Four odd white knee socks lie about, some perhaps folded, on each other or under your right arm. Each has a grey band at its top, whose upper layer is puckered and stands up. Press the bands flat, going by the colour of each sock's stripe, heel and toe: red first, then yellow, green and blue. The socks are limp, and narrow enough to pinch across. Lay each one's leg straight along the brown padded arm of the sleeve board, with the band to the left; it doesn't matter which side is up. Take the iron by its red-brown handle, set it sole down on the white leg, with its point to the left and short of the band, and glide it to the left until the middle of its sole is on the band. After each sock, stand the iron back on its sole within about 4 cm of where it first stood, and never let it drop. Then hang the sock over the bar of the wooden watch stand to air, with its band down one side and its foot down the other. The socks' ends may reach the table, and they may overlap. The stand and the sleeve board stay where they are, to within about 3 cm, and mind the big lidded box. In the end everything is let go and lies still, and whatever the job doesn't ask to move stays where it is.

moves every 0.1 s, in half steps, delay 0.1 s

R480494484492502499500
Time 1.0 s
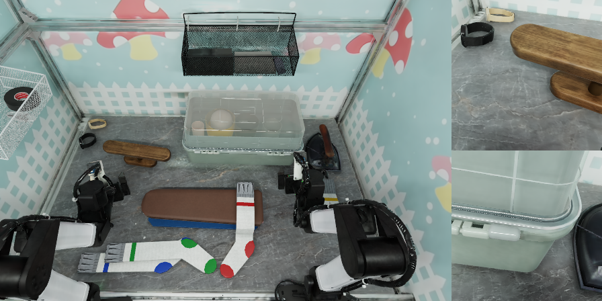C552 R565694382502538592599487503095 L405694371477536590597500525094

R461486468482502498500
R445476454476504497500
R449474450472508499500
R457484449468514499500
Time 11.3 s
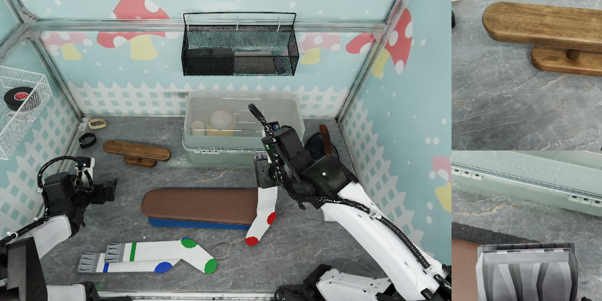C552 R532648352485575564598501522057 L401693368508554584600498491094

R518420486517456506490 L512486483481544504500
R516418486517454506490 L512490481479546504500
R514428485517456506490 L512500477480542502500
R516442482517448508490 L511502473477546504495
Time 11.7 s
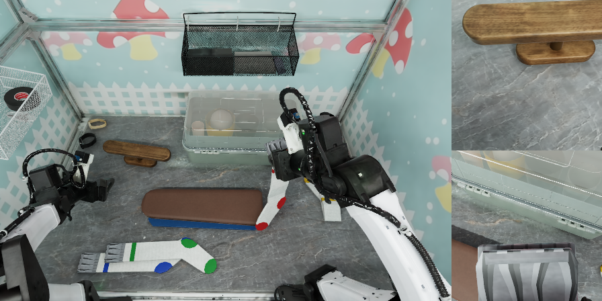C552 R539635352475568568594500534057 L401689368521560577596499474094

R520454478515438510490 L511502469475550505495
R526478479513432509490 L509494469475556507500
R519496476511422509490 L510492465473558507500
R507522475509416509490 L512496459473558509500
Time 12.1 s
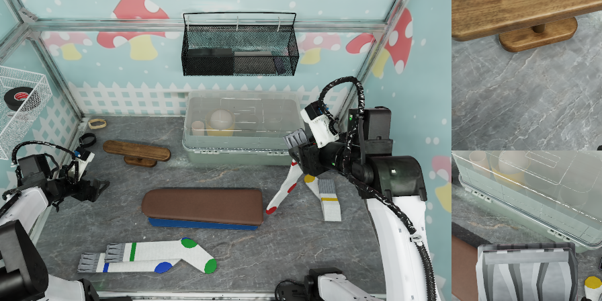C552 R550628352463564567588500548057 L399688366533569564589501454090

R503530474509414511490 L513498453471558509500
R467536474507420511490 L513496449473558509500
R500500500500500500490 L500500500500500500500
R500500500500500500490 L500500500500500500500
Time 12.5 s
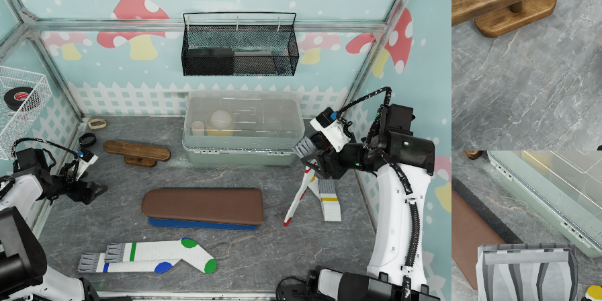C552 R555636352445566550569503572057 L401690365541578548578498437090

R512494501500508502490 L494504497508484497500
R510502503 L492490501504492498500
R502506502497498506490 L494490501502494498500
R496502498499496506490 L496492496
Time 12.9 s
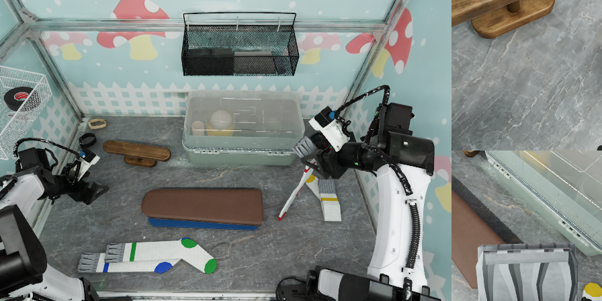C552 R556635352448567553573502569057 L400691365538576553581500441090

R494500497502496504490 L499494494
R494500497502496504490 L499494494
R494500497501496506490 L499494494
R494500497501498506490 L501494494
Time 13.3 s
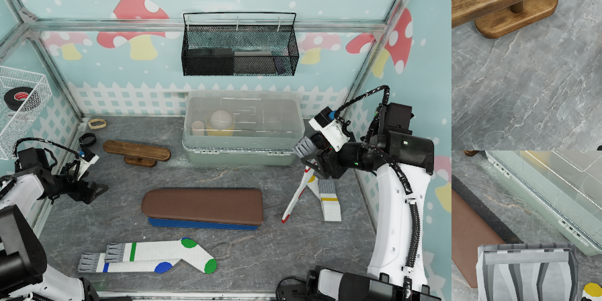C552 R556635353448567553572501569057 L400691365538576554582500442090

R494500497 L503498494
R494502497 L504500496
R496500498
hold
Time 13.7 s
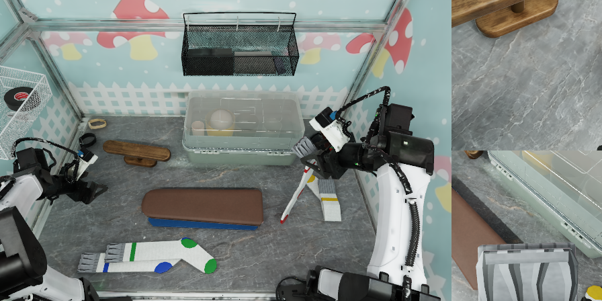C552 R556636352446566553572503570057 L400690364538576553582499443090

hold
hold
hold
hold
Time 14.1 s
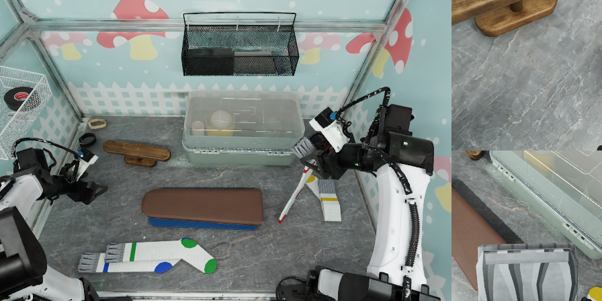C552 R556635352446566553572503570057 L400691364538576553582499443090

hold
hold
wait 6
R478512498498490498490
R456524495498480498490
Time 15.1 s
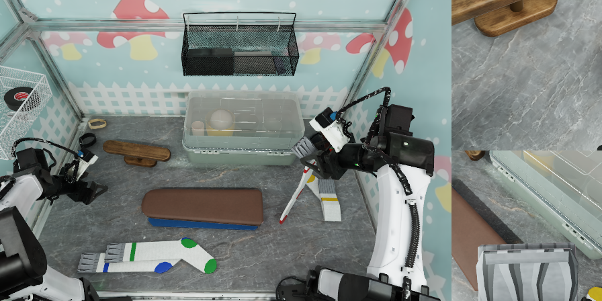C552 R556635352446565553572503570057 L400691364538576553582499443090

R434536493498472498490
R425540490498468496490
R424538492502468496490
R426538494503468494490
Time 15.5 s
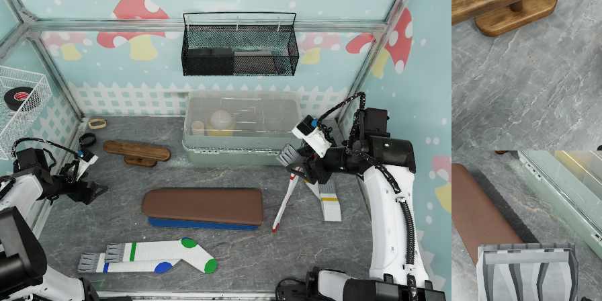C552 R543642350437566540557505582057 L400691364538576553582499443090

R428540498503472494490
R427540502503472492490
R427544506501476490490
R429548509499478490490
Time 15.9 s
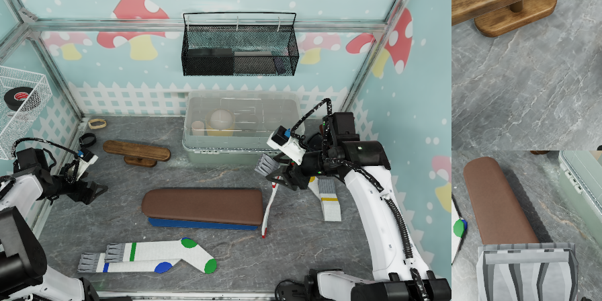C552 R532647348431566530543503590057 L400690364538576553582499443090

R430558511495480487490
R430558513494484485490
R430556515496484483490
R428556515498484484490
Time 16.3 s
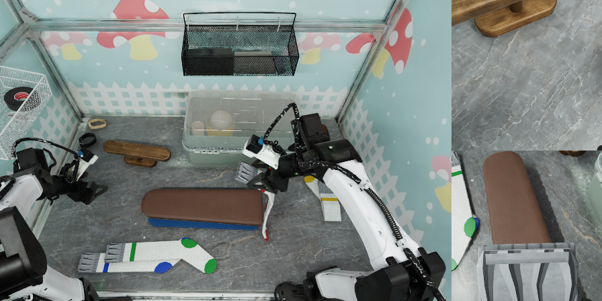C552 R517655347430570517527504596057 L400690364538576553582499443090

R430558515500484484490
R428558515500484484490
R428556517502484484490
R426554516502484484490
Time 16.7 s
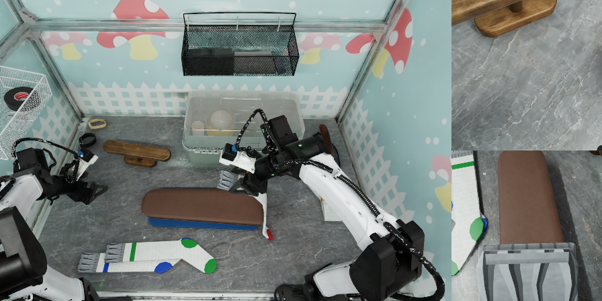C552 R507663346433574507516504599057 L400690364538576553582499443090

R426548518504486484490
R421540522507488487490
R421540522509492489490
R421542522509496489490
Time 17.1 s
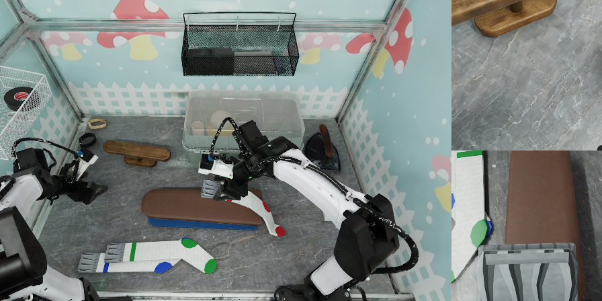C552 R495672346438578499505506600057 L400690364538576553582499443090

R421544522507500489490
R417542523507502489490
R417542523507504489490
R417544523509506489490
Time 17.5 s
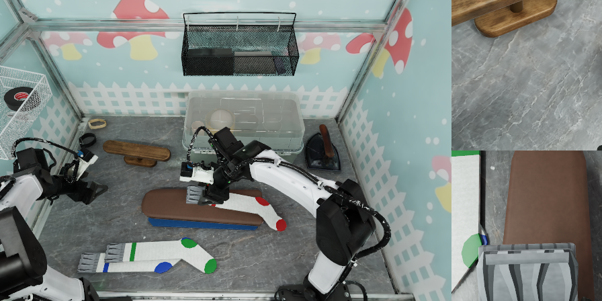C552 R482681346443582496501506600057 L400690364538576553582499443090

R417546521507506489490
R417548521507508489490
R417546523507508489490
R425544520507508489490
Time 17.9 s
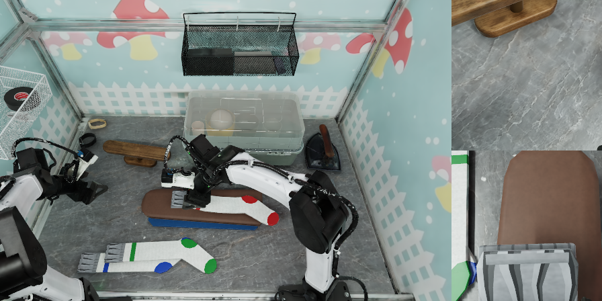C552 R470689347447585496501505600057 L400690364538576553582499443090

R442534518507506491490
R450526517507506493490
R456520515507506495490
R456518513506506497490
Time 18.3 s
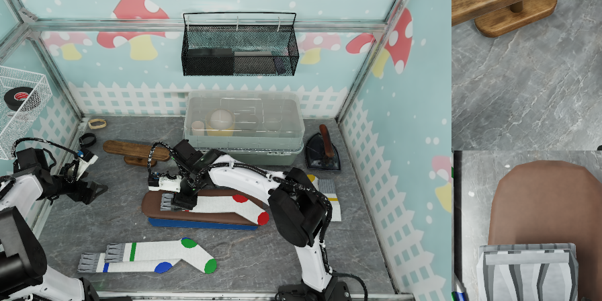C552 R463693348450586498502504600057 L400690364538576553582499443090

R461520510504504496490
R471518509504504496490
R473514509504504496490
R475512509504504496490
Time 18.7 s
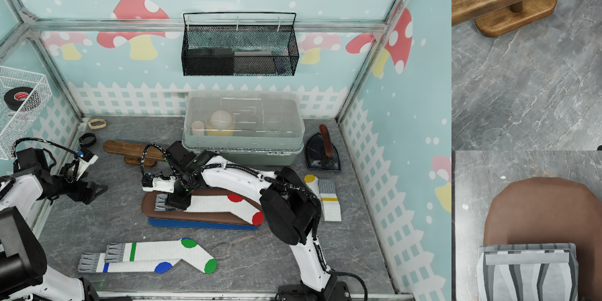C552 R459695348450586498503504600057 L400690364538576553582499443090

R471512509504504496490
R471516507504504496490
R471518505504502496490
R477516506504502496490
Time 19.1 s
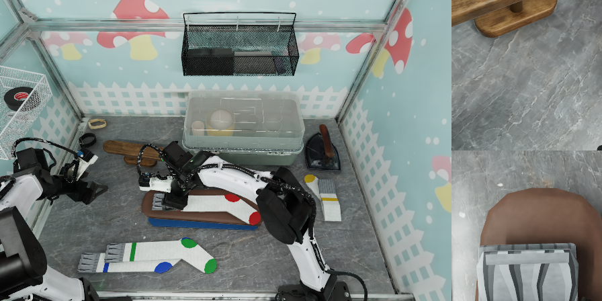C552 R457696348450586498503504600057 L400690364538576553582499443090

R481512506504502496528
R485510506504504496528
R485508506504504496525
R485510506504504496500
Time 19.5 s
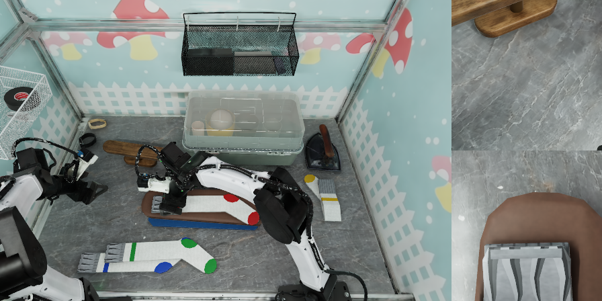C552 R456696348450586498503504600084 L400690364538576553582499443090

R487510507504502496500
R491510505
R498508504
R500504502
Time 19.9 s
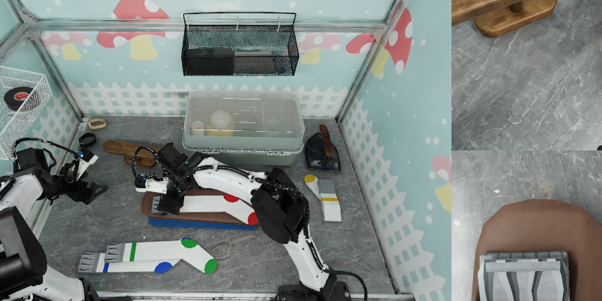C552 R454697349451587500504502600084 L400690364538576553582499443090

hold
hold
hold
R520480498500506500500
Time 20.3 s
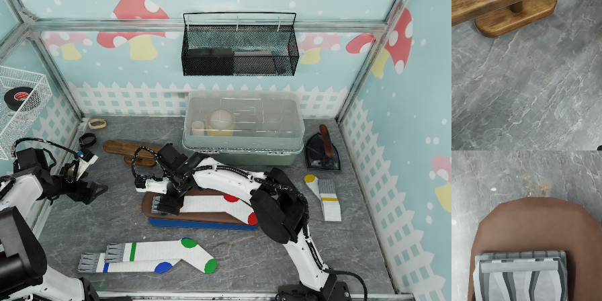C552 R454698349451587501504502600084 L400690364538576553582499443090

R542460498500514498500
R573436498500522498500
R595410496502526498500
R602404501502528500500
R602416507502530500500
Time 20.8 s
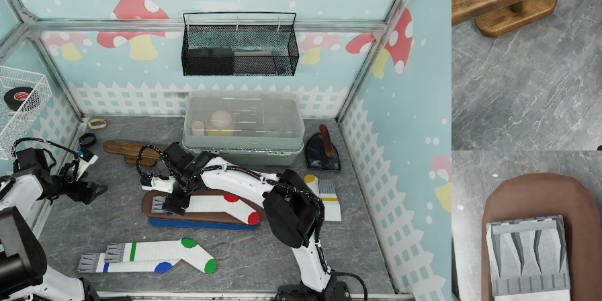C552 R462691348452588505512501599084 L400690364538576553582499443090

R604448505498530496500
R607470499495530491500
R608480501495530491500
R610480504497532494500
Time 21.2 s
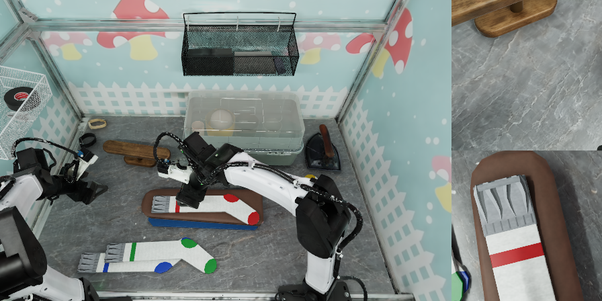C552 R475681350454588513526500596084 L400690364538576553582499443090

R612484508496532496500
R610488508498532496500
R608492509498532496500
R606496507496532496500
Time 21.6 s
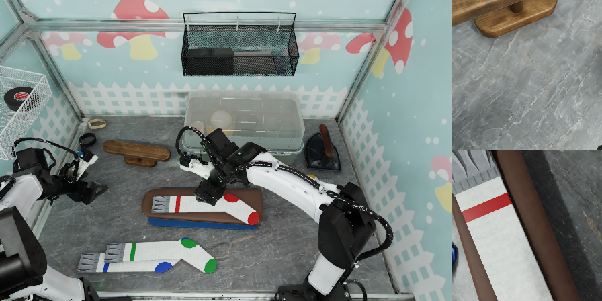C552 R492679353458589520543500590084 L400690364538576553582499443090

R606496505496530496500
R606498505496530498500
R606498503498530498495
R604500501498530498495
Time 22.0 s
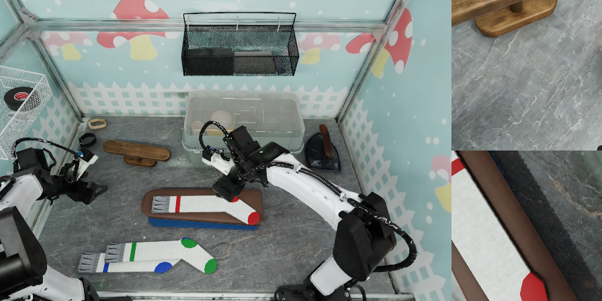C552 R504679356462589525555500583083 L400690364538576553582499443090

R602500501496530496500
R602500501496530496500
R602502501496530496500
R603504497496528498500
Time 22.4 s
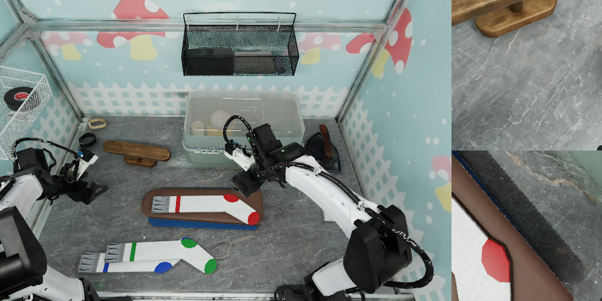C552 R521678359468590531570500572080 L400690364538576553582499443090

R601504497496528498500
R599502494496528498500
R597504494494526497500
R595504492494524497500
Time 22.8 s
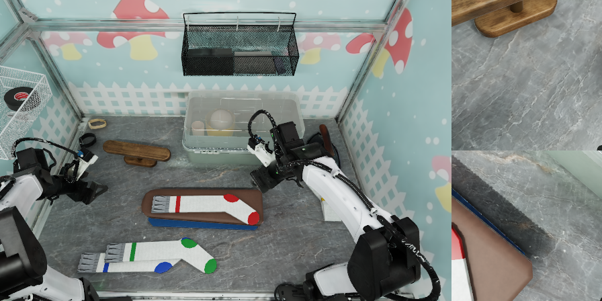C552 R534678362474590535580500560080 L400690364538576553582499443090

R595506492494524497500
R592506490494522497500
R590504489496522498495
R588502489496522500495
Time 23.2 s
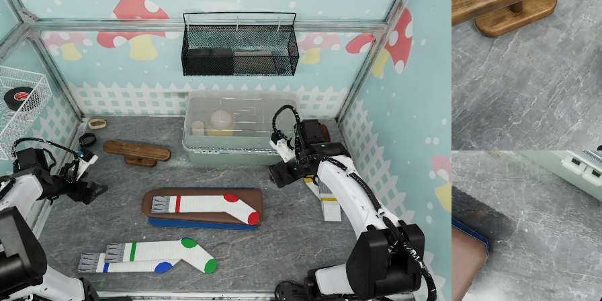C552 R550678365481591537589500546079 L400690364538576553582499443090

R588502489496522500500
R585502491496520500500
R583500495496520500500
R580500500496520502500
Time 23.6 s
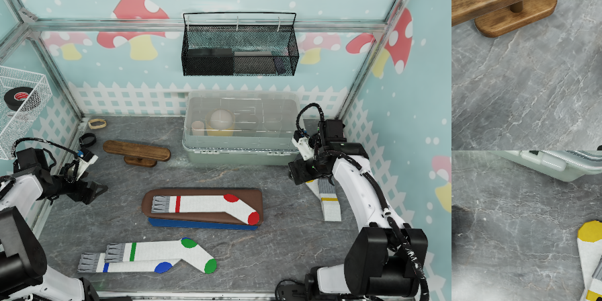C552 R565678366488592539595499531075 L400690364538576553582499443090

R580498508496520502500
R579498514496520502500
R576498520498520502500
R574498526498520502500
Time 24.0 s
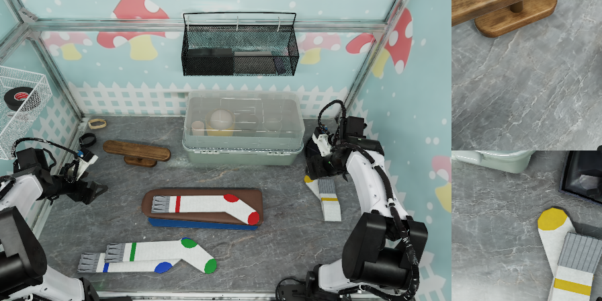C552 R581678370495592538599499515075 L400690364538576553582499443090

R569498533496518502500
R566496543496518502500
R557498552494518501495
R551500554494518501495
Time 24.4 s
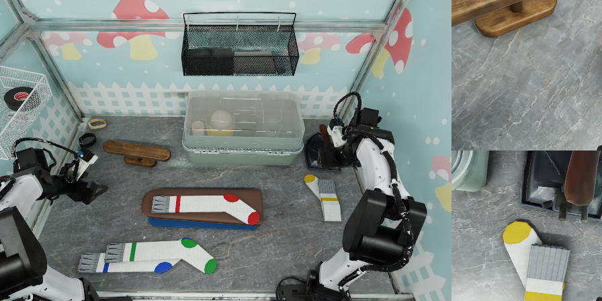C552 R590678378498593538600499506074 L400690364538576553582499443090

R538502558492516501500
R532502560492514501500
R524502563490512501500
R514504562490510503500
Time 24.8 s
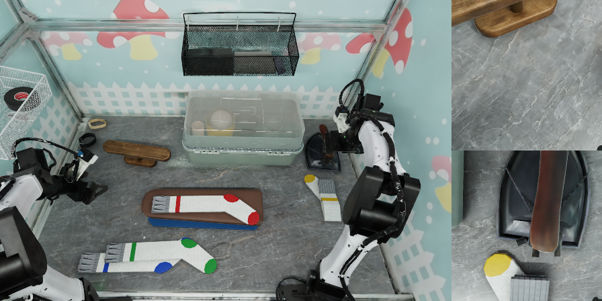C552 R598678393501593537600499499071 L400690364538576553582499443090

R506504535490508503500
R499506526490506503500
R498506520488504503500
R501504528490504501500
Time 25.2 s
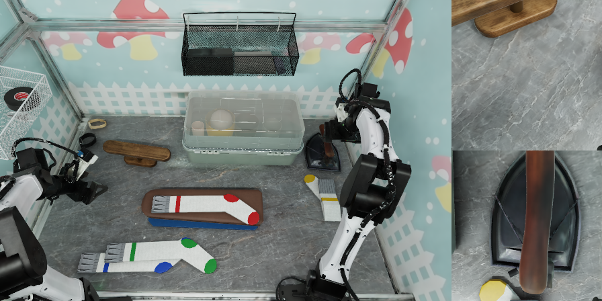C552 R599678401502593536600500496071 L400690364538576553582499443090

R500508516490504501500
R497512506490504503500
R500508502490504503500
R501506506492502501500
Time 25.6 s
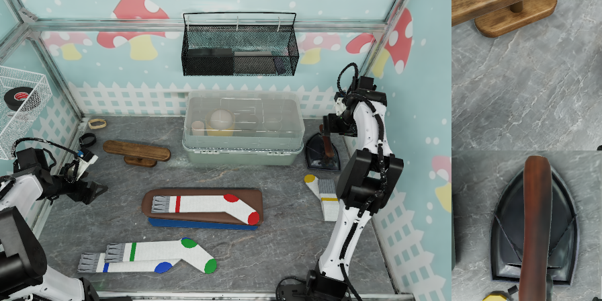C552 R599678407502594534600500495071 L400690364538576553582499443090

R499506506492502501500
R498510502490502501500
R498508502490502501500
R498510496492502501500
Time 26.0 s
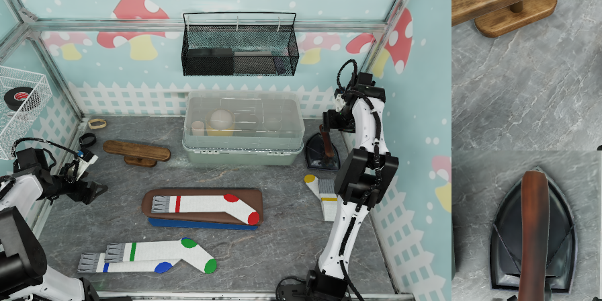C552 R600678411503594534600499494071 L400690364538576553582499443090

R499510492492502503500
R499510490492502503500
R499508492492500501500
R499508490492500501500
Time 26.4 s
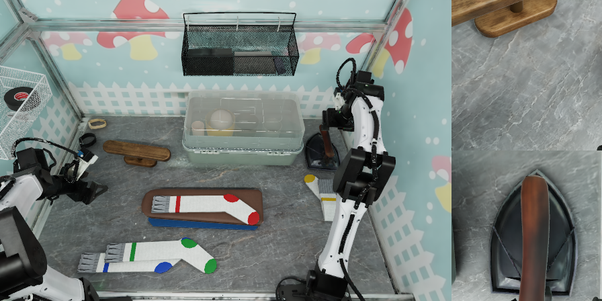C552 R600678412503594534600500493071 L400690364538576553582499443090

R497508488492500501500
R497508488494500501500
R497508488494500501500
R499508490
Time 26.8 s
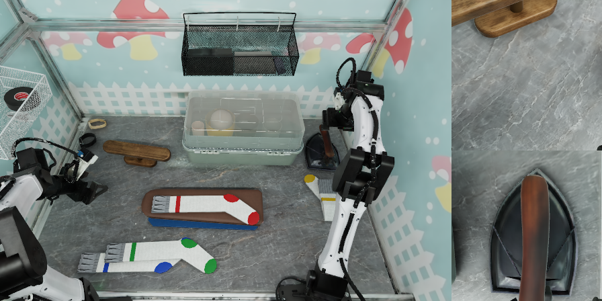C552 R600678412503595532600500493071 L400690364538576553582499443090

R499508490
R499506494
R500506496
R500504496
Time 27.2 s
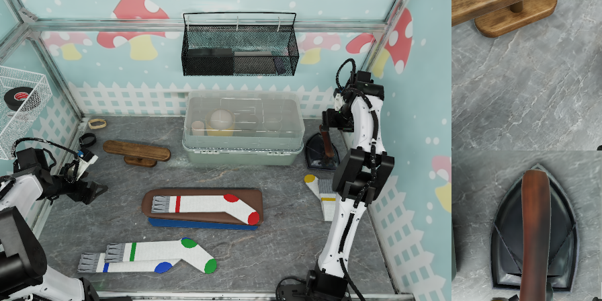C552 R599679411502595531600500493071 L400690364538576553582499443090

R500504498
hold
R502496502
R502496502
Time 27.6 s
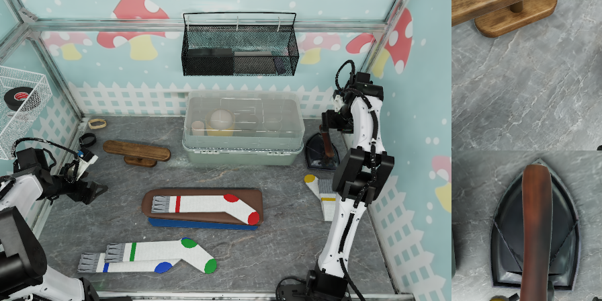C552 R599680410502595530600500493071 L400690364538576553582499443090

R502496502
R502496502
R502496502
R502496502
R500496502
R500496502
R502496502
R502496502
R502496502
R500496502
R500496502
R504520504502502500500
R509542509502504500500
R511568511500506500491
R512568515504508498491
R510560519508508497494
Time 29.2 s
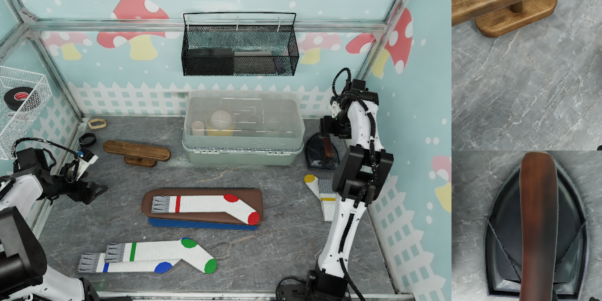C552 R600689411501596527600501493065 L400690364538576553582499443090

R510558517508506497500
R508542517510506497500
R506530517510504497500
R505512513508504499500
